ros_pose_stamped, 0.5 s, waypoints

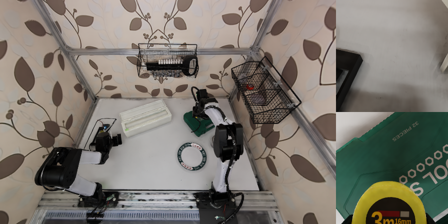R 475 -263 114, 40 -4 -92, -9 -100 0, 55. L 358 312 45, 82 14 -55, 14 -99 -3, 93. Camera -111 -70 881, 62 1 -78, 1 -100 -1
right_pose: {position: {x: 0.4747, y: -0.2632, z: 0.1138}, orientation: {x: 0.978, y: -0.043, z: 0.204, w: 0.009}}
right_gripper: {position: 0.0549}
left_pose: {position: {x: 0.3580, y: 0.3122, z: 0.0450}, orientation: {x: -0.880, y: -0.056, z: -0.470, w: 0.047}}
left_gripper: {position: 0.0926}

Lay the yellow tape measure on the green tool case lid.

right_pose: {position: {x: 0.4916, y: -0.2542, z: 0.0710}, orientation: {x: 0.976, y: 0.004, z: 0.218, w: -0.001}}
right_gripper: {position: 0.0139}
